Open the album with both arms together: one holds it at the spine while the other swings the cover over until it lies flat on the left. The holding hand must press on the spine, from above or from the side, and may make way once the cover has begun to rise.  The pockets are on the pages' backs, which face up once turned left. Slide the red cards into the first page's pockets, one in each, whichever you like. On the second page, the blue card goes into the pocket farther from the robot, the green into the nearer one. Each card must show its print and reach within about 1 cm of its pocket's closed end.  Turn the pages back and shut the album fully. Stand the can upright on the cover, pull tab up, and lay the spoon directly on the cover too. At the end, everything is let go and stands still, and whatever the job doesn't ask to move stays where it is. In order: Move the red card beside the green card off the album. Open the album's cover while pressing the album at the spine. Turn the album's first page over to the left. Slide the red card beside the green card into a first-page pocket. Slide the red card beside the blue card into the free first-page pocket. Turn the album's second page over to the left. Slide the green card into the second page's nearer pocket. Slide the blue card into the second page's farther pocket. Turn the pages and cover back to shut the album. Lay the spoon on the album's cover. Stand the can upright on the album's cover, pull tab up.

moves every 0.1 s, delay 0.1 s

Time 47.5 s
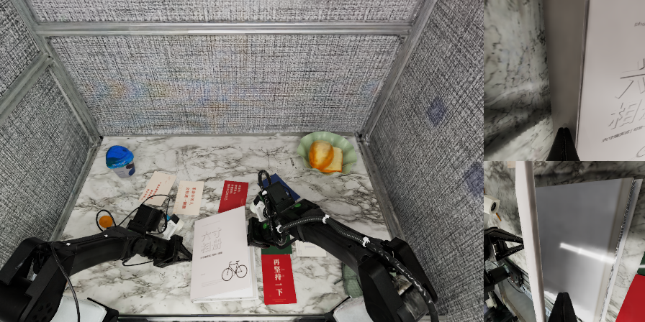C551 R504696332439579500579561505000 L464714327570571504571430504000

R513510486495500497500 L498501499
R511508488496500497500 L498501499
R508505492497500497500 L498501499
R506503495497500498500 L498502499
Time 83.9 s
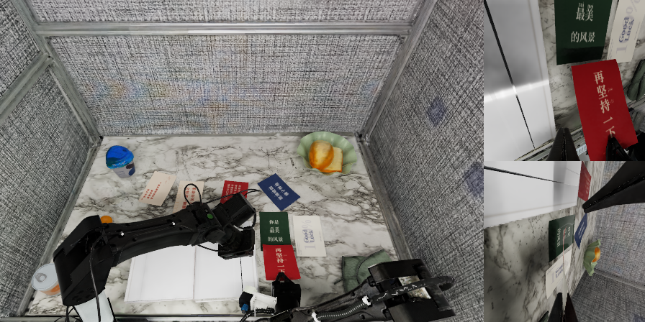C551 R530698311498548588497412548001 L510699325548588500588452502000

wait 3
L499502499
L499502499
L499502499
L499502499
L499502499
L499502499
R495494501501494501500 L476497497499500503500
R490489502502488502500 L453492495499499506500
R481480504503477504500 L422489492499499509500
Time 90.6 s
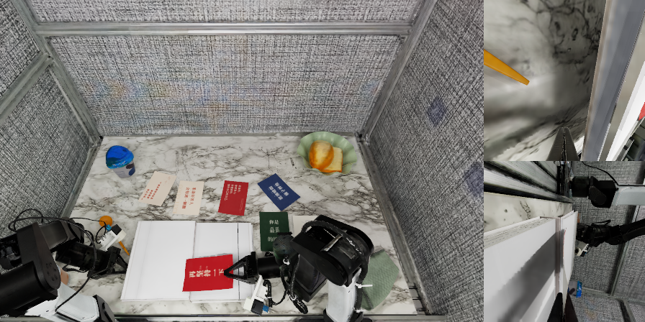C551 R491704313402521494480402497001 L418716318562578500578438504000

R496504502497501498500 L506497501502500497500
R498505503497501498500 L505498500
R498505502497501498500 L503499500
R498505502497501498500
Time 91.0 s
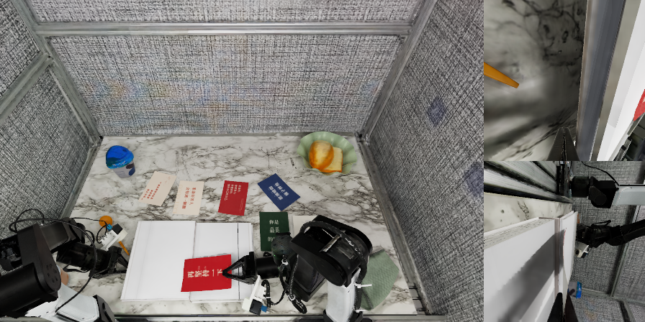C551 R490703313402521494480402497001 L420715318564577501577436504000

R498505502497501498500
R499505501
R500505500
R500504500
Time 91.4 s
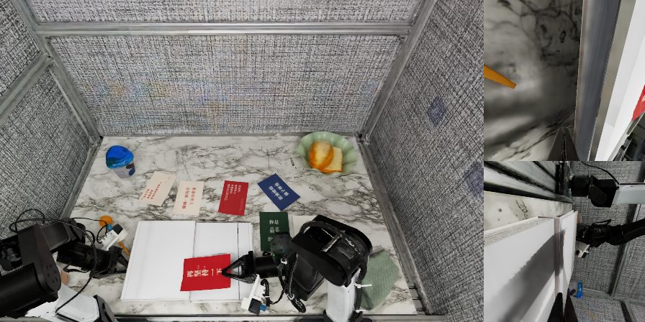C551 R489704313402521493479402498001 L420715318564577502577436504000

R500504500
R501504500
R501504500
R501504500
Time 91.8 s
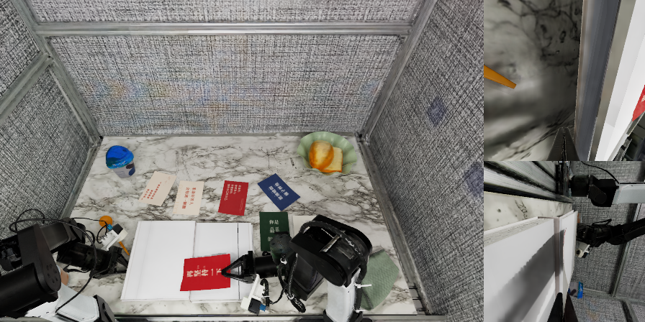C551 R489704313402521493479402499001 L420715318564577502577436503000

R501504500
R501504500
R501503500
R501503500
R501502500
R501502500
R501502500
R501502500
R501502500
R501502500
R501502500
R501502500
R501504499
R501505498
R500505498
R498504498
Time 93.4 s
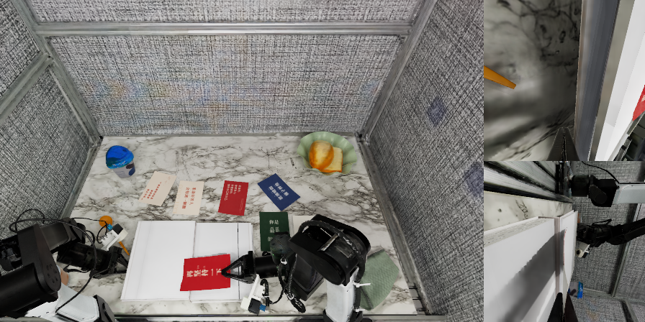C551 R489704313402521493480402498001 L420715318564577502577436503000

R496504498
R495503498
R493503498
R491503499
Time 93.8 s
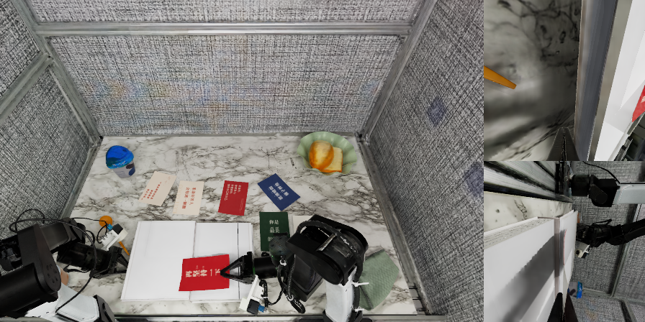C551 R488704313402520494480402498001 L420715318564577502577436503000

R490502499
R490502499
R491502499
R491501499
